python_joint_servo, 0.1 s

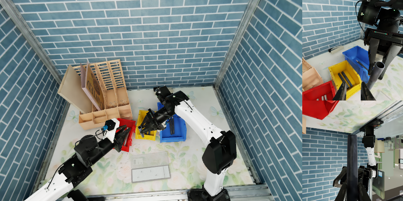R joints 27 107 102 -74 -62 101, 263 -1 260, -33 83 -45, -93 -37 -1, 14. L joints -40 53 37 7 4 -2, 261 69 279, 71 -68 -17, -69 -72 5, 20. Camera -61 -36 888, 62 -2 -79, -6 -100 -2
right.servo_j([0.469, 1.865, 1.780, -1.296, -1.079, 1.768])
right.gripper.move(0.014)
left.servo_j([-0.695, 0.933, 0.648, 0.115, 0.070, -0.041])
left.gripper.move(0.020)

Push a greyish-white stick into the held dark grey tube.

right.gripper.move(0.000)
left.servo_j([-0.683, 1.016, 0.741, -0.125, -0.012, -0.098])
left.gripper.move(0.021)
